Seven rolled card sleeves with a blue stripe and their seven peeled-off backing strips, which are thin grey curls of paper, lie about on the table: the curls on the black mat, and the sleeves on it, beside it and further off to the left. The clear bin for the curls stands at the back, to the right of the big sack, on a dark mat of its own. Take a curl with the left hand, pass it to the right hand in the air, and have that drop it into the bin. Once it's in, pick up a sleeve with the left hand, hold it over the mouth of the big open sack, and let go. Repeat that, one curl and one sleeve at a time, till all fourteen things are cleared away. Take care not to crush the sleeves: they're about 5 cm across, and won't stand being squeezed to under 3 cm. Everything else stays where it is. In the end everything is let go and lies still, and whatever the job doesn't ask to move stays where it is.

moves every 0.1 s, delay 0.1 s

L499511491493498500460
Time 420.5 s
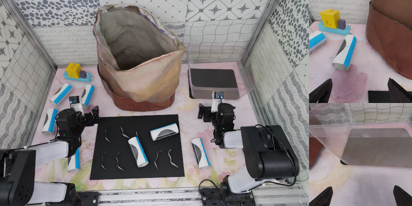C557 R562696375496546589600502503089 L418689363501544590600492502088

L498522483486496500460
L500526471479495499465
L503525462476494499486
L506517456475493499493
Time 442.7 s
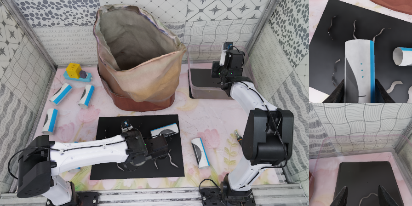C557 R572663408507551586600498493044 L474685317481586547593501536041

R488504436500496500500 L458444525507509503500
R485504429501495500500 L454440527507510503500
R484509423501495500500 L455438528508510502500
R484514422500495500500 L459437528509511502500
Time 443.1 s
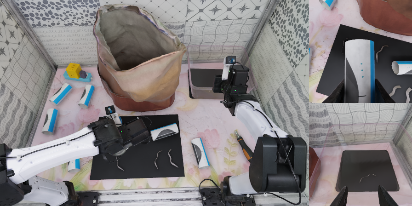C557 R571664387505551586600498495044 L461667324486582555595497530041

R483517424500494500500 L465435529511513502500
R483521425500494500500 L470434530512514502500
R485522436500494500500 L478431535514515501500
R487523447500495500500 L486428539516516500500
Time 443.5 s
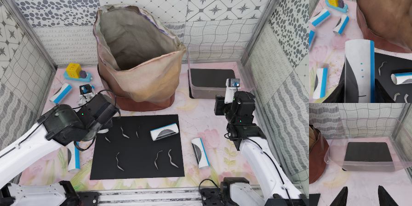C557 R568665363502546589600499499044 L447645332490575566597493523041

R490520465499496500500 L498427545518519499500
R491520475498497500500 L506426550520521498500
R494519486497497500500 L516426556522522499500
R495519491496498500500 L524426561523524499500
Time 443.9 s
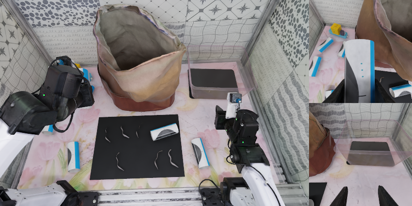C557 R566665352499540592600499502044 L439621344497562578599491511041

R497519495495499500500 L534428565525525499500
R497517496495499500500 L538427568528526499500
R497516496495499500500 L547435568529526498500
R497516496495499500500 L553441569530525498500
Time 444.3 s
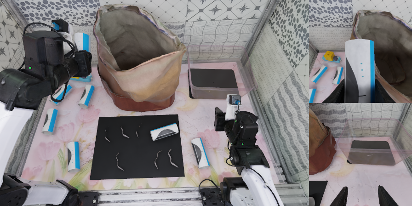C557 R565666351499540591600499502044 L443603363510545588599493493041

R498514496496499500500 L564461565527525497500
R499509498 L570476562524524497500
R500504499 L567494551518522497500
L565501541515520497500
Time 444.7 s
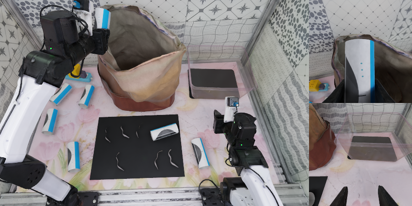C557 R565669350498544590600499503044 L457598384526531591596497473041

L552501527512516497500
L543500518510513497500
L528494511508509496500
L520492507507507496500
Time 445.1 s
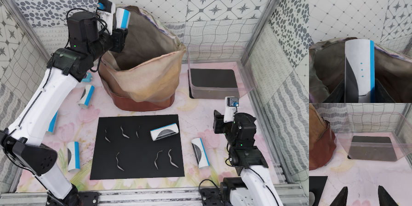C557 R565669350498544590600499503044 L468604392536528589593500463041

L516492506506506496500
L515492505506506496500
L515493505506506496500
L515493505506506496500
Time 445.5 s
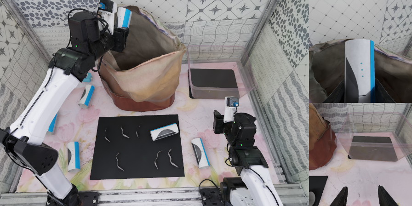C557 R565669350497544590600499504044 L469603393537527589593500462041

L513496505505505497500
L510499504503504498500
L506499503502502499500
L502498501
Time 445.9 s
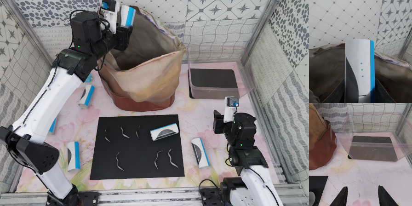C557 R565669350497544590600499504044 L472603394541523588591499458041

L500497500
L499498499
L498499499
hold
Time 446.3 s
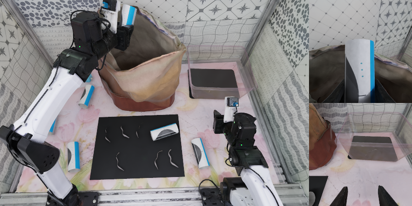C557 R565670350497544590600499504044 L473602394542521588590499457041

L498500499
L498500499
hold
L498499499
hold
L498500499
L498499499
hold
L498499499
L499499499
L499498499
L499498499
L499498499
L499497499
L500497499
L499497499500500499525
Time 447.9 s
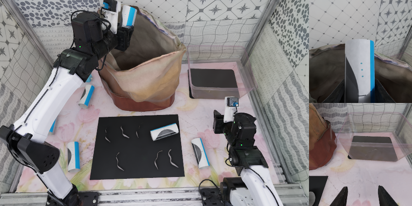C557 R565670350497544590600499504044 L473603394542522588590499457041

L499497499500500499525
L499497499500500499514
L499497499
L499497499
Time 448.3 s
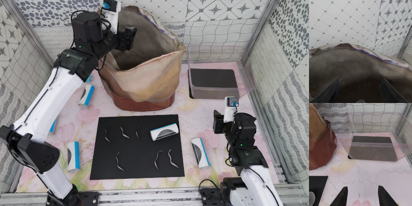C557 R565670350497544590600499504044 L473603394542522588590499457065

L500497499
L499497499
L499497500
L491504493494498499500
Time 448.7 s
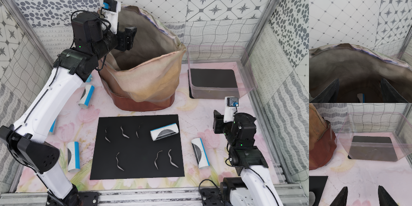C557 R565670350497544590600499504044 L473603394542522588590499457065

L484512487488496498500
L469513472482493496500
L457513462479490495500
L445518451478487495500
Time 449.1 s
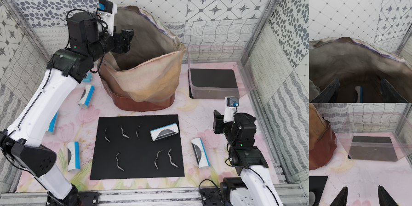C557 R565670350497544590600499504044 L468603386540531586591491461065

L440526444476486496500
L442537441475485497500
L445543441474484497500
L452553445473482497500
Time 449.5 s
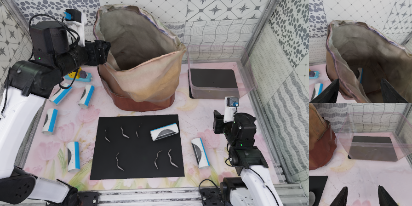C557 R565670350497544590600499504044 L452603368532541585594480474065

L457559448473481497500
L472570454473482498500
L483577459472483499500
L497584465472485500500
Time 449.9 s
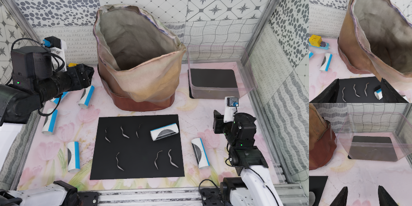C557 R565670350497544590600499504044 L440615349521557579596472495065

L507587468472487501500
L511589469473487502500
L512586469474487503500
L512583468476487503500
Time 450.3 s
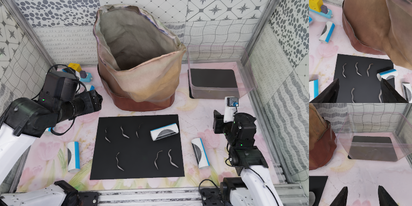C557 R565670350497544590600499504044 L444639338516576563595472511065

L512581467477486503500
L512582466477486503500
L513583466477486504500
L513583465477487505500
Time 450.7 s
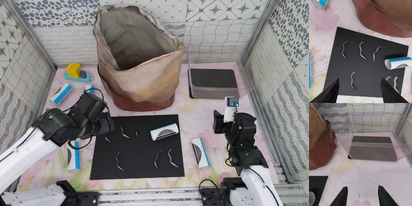C557 R565670350497544590600499504044 L450663326510589545594477525065

L514582463478488506500
L511574463480490507500
L507566464482492508500
L500551471486495508500
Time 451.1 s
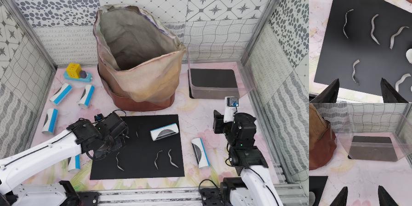C557 R565669350497544590600499504044 L456688315502597524592489537065

L495540476488497508500
L492526483492498507500
L492518488493499506500
L491514490494499506500
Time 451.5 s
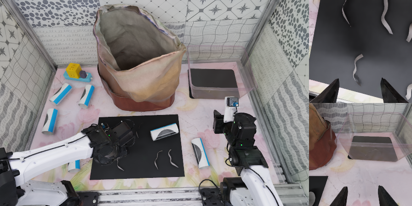C557 R565669350497544590600499504044 L457694311500598519592493539065

L490513490495499506500
L489513490495500507500
L489513490494500507500
L490511491495500506500
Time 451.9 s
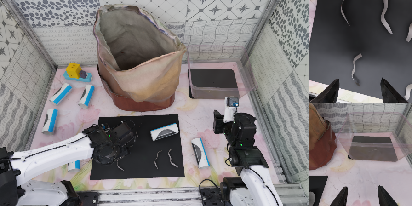C557 R565669350497544590600499504044 L457695311500598518591493540065

L492507493496500505500
L494502495498500503500
L497500497
L498500499
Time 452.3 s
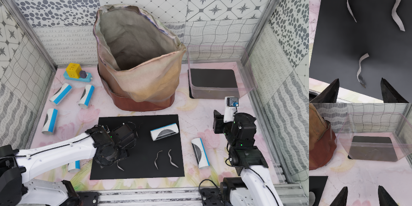C557 R565669350497544590600499504044 L456697309495599515592498540065

hold
hold
hold
L505504505502500497470
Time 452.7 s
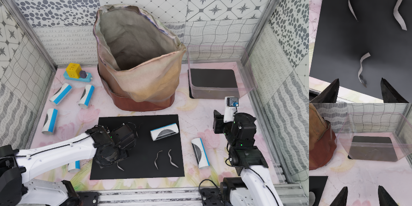C557 R565669350497544590600499504044 L455697309495599514592499540065

L511507510504501495470
L510519511504501495483
L508527511503501496500
L502529507501501499500
